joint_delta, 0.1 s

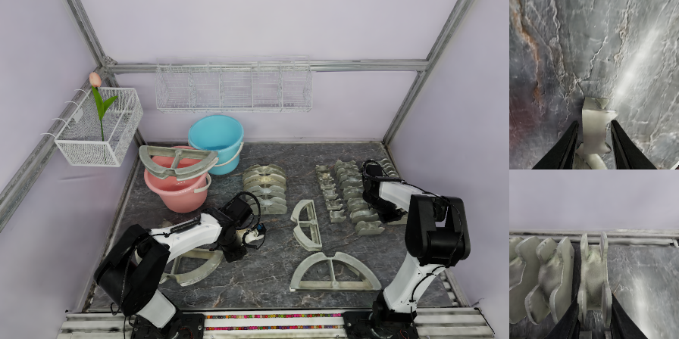R joints -4 106 65 -42 44 81, 331 -446 60, 3 -70 -71, -100 -3 -1, 32. L joints -39 90 50 -40 4 28, 215 114 27, 7 -17 -98, -92 -40 0, 42. Camera -122 62 864, 64 -1 -77, -1 -100 0

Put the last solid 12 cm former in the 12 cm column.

R501506502504484498468 L497500501505500497499
